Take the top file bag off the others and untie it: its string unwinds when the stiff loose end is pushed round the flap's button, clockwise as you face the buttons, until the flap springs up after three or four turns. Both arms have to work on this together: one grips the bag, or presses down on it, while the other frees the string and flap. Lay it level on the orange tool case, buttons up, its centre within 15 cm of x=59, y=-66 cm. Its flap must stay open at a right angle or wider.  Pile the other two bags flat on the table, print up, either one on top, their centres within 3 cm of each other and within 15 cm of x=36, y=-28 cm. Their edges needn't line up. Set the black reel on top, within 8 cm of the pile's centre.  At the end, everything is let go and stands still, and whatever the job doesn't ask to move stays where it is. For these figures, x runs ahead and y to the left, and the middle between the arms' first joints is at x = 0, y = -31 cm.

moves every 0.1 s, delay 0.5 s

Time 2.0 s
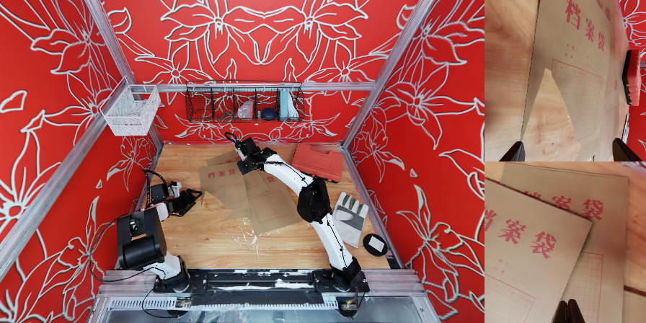C550 R500697400472583548584497554000 L448708364559555559552418524071

R496506498 L501488504503502495500
R497507497 L501491503502501496500
R497505497 L500492502502501497500
R497505497 L500494502502501498500
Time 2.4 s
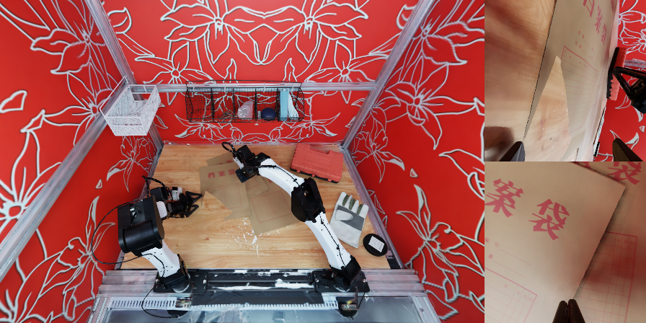C550 R499711397476590538582498557000 L449712363569547554536412531071

R498505497 L500496502
R498505498 L500498501
R499505498
R500504499
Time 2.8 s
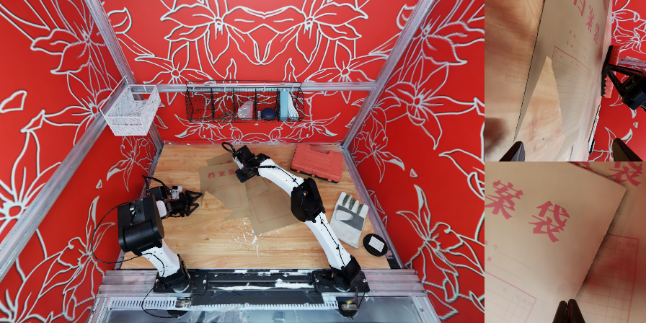C550 R499711397476589538582498557000 L449710363571544554533410529071

R501504499
R501502500
hold
hold
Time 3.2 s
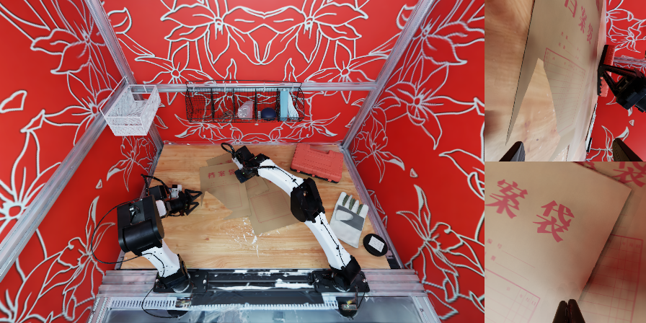C550 R498711396475589538582498558000 L449708364573542554532409527071

hold
hold
hold
R498506499 L495505502500502500500
